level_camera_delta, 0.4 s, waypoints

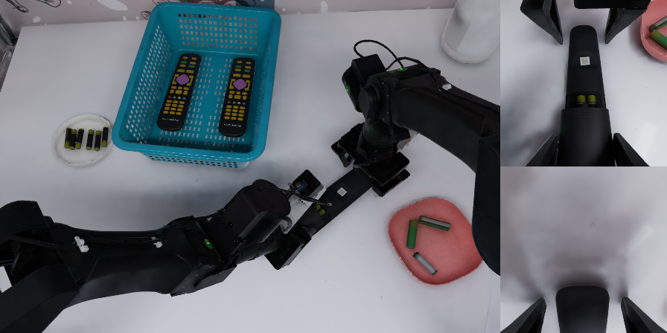R 180 709 357, 0 100 -1, 61 -1 -79, 71. L 57 686 264, 59 67 45, 61 -1 -79, 49. Camera 724, -3 88 47, 100 3 0

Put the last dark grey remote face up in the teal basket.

R500499501500500500440 L500500500500500500489
